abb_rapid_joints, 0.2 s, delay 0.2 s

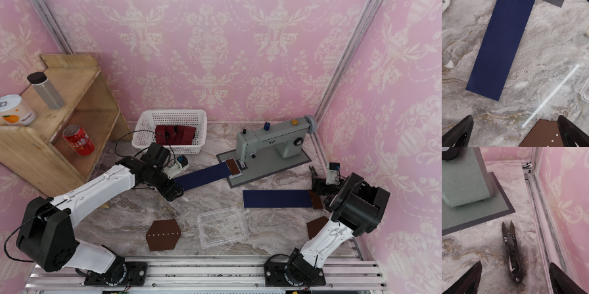R joints -41 108 36 37 -34 -21, 365 -505 45, 88 -3 -48, -5 -100 -1, 77. L joints -28 85 61 -44 9 19, 281 131 131, 26 -31 -91, -75 -66 1, 95. Camera -128 -55 867, 63 0 -77, 0 -100 0
T_ROB_R: MoveAbsJ [-41.5,108.4,35.5,37.2,-34.0,-20.7], vmax, fine, tool0;
T_ROB_R: g_MoveTo 76.8;
T_ROB_L: MoveAbsJ [-27.7,85.2,60.8,-44.2,8.8,19.4], vmax, fine, tool0;
T_ROB_L: g_MoveTo 94.5;

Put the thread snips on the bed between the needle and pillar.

T_ROB_R: MoveAbsJ [-39.4,115.0,35.0,45.5,-30.4,-17.7], vmax, fine, tool0;
T_ROB_R: g_MoveTo 56.5;
T_ROB_L: g_MoveTo 94.8;
